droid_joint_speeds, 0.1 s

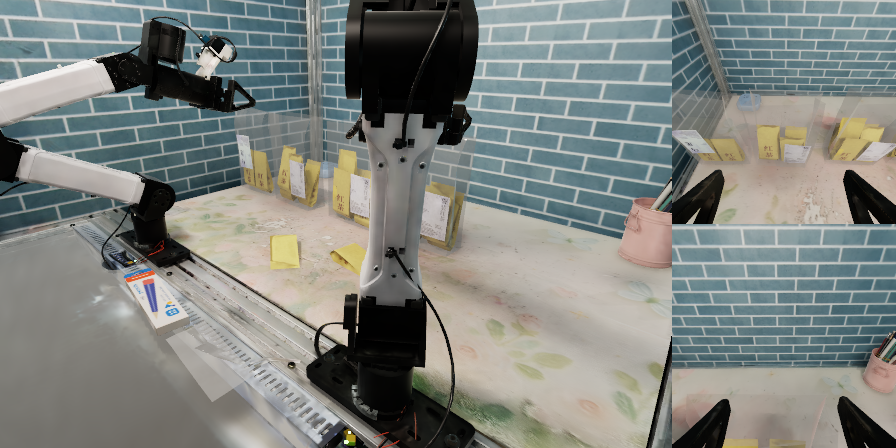R joints 37 81 45 33 36 1, 398 -134 272, 100 0 -5, 0 -100 1, 81. L joints -3 27 42 -31 -2 -2, 237 296 288, 96 -2 -29, -1 -100 2, 92. Camera -292 -502 377, 67 63 -39, 68 -73 0

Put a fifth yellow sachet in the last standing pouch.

[-0.12, -0.31, 0.03, -0.38, -0.23, -0.03, 0.12, -0.36, 0.18, 0.00, -0.14, -0.07, 0.43, 0.00]
